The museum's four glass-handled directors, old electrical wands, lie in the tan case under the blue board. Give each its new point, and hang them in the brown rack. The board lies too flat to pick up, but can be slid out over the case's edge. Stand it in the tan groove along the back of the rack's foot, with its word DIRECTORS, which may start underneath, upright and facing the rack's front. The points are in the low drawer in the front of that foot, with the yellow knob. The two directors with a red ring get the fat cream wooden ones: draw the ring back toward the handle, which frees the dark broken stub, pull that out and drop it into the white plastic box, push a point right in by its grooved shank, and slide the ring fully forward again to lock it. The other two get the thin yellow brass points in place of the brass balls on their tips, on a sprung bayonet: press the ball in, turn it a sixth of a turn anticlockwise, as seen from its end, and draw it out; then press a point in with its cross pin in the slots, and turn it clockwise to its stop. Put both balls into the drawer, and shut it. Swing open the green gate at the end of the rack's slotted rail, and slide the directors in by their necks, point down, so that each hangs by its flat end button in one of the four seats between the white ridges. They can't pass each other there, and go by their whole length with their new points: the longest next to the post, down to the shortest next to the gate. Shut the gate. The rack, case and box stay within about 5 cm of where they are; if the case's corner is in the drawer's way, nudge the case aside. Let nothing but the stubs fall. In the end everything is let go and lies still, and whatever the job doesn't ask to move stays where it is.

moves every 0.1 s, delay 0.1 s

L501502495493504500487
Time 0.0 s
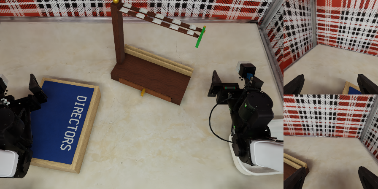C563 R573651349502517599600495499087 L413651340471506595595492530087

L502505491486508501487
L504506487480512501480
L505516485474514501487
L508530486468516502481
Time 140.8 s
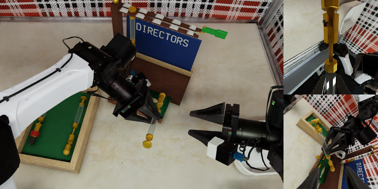C563 R531628298407527526496425565043 L517642304574551457564427524014

R484493493510485499500 L514475496496501490490
R486494494507489500500 L510478497498501491490
R488494494506493500500 L509479496499502492490
R487494495504494501500 L508480495499502492490
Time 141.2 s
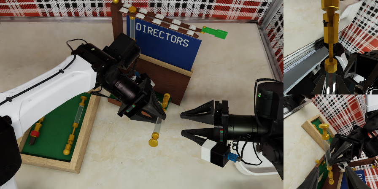C563 R526629297405528516487421560043 L519641305576548457562426527014

R488495497503496501500 L507482495499503493490
R490497499 L506485496500502494490
R490500500500499500500 L503489497500502496490
R491502500 L501495498
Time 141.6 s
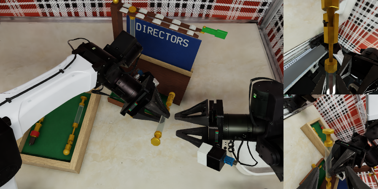C563 R523627296405526514486417555043 L521637304578543455558423527014

R494504499 L499497499
R497505499497500499500
R499505499497500500500
R499504498497500500500
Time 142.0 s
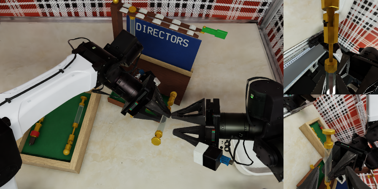C563 R522627297405526515485417553043 L521636304578542454557423527014

R499504497497499500500
R499504497496499500500
R499503497496500500500
R499503497497500500500
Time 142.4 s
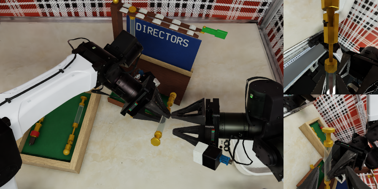C563 R522627297405526515485417554043 L521636303578542454558423527014

R499502497
hold
hold
hold
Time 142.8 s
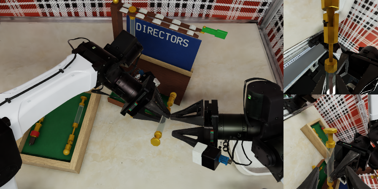C563 R521628296405527513485419556043 L521636303578542454558423527014

R494504502500499500500
R490506503499498501500
R487507504
R491504506
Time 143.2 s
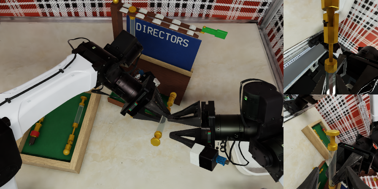C563 R519630296404527510484420558043 L521636303578542454558423527014

R492499506502501502500
R493497505503501502500
R491497504503501502500
R492498505503501501500
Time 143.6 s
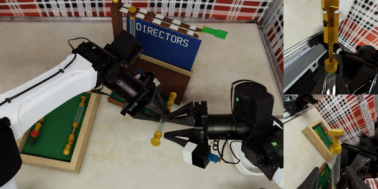C563 R516632296404527510484421559043 L521636303578542454558423527014

R493498505
R493498506503501501500
R495498505
R497498504
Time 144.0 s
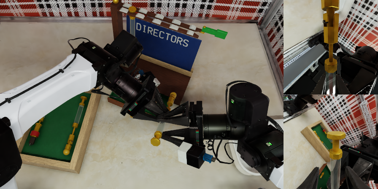C563 R514632297404527510484420558043 L521636303578542454558423527014

R499497503
R499497502
R499498502
R499498502
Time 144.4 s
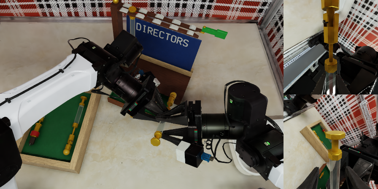C563 R514632297404526511485420558043 L521636303578542454558423527014

R500498502
hold
hold
R500500500500500500460
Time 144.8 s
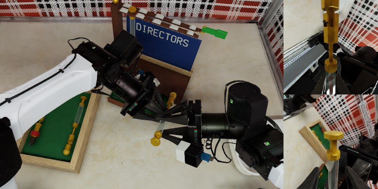C563 R514632298404526511485419557043 L521636303578542454558423527014

R500500500500500500460
R500500500500500500480
R500500500500500500487
R500500500500500500487
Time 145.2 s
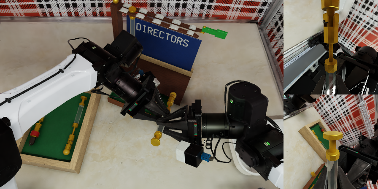C563 R514631298404525511485419557014 L521636303578542454558423527014

R500500500500500500488
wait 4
L500500500500500500519
L500500500500500500519
L500500500500500500517
R500497500
R500496500 L500503499
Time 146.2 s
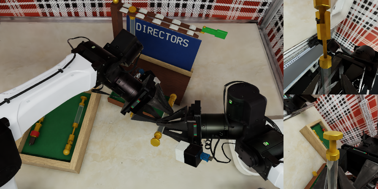C563 R514633298404526511485420558014 L521636304578542454557422526032

R500496500 L500503499
R500496500 L493499503
R500496500 L488496506
R504497505495503503490 L482493509502500502500
R509498511488506506490 L477492512503500503500
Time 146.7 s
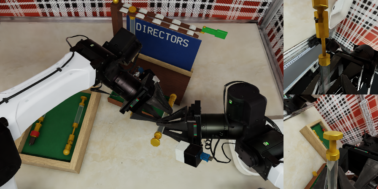C563 R514633298404526511485420558014 L520634304578543455557422525032

R512499514482509509490 L484500507508500506500
R514501516480509511490 L492509501513499510500
R512500514478509512490 L500518496518499513500
R512498515478508512490 L504520494521499515500
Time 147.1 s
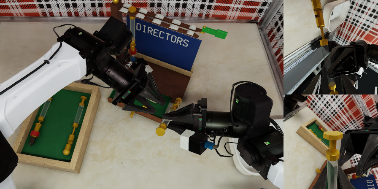C563 R518634303404522519499433574014 L516631308577551461560421516032

R512496515479508513490 L508522495523498516500
R512496515479508513490 L508526500524496516500
R513498515479509513490 L508528503525495517500
R513496518479510512490 L508528501524495517500
